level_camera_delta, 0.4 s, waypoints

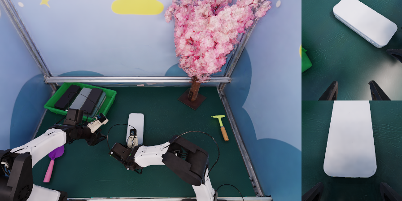R -72 860 406, 1 71 70, 100 1 -1, 92. L -236 797 447, 51 77 39, 63 -3 -78, 51. Camera 891, 1 76 65, 100 -2 0

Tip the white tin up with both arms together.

R500500500500500500500 L511488489505505498499
